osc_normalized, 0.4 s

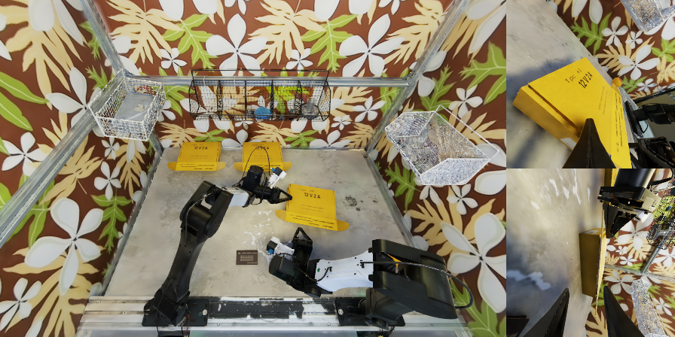R 233 -113 58, 92 -17 -35, 35 -6 94, 43. L 393 -91 65, -7 -96 -25, -68 -14 72, 0. Camera -50 64 802, 63 0 -77, 0 -100 0

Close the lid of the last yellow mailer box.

[0.021, 0.004, -0.044, -0.014, -0.052, 0.003, 0.05, -0.011, 0.006, -0.057, 0.052, -0.003, 0.027, 1.00]
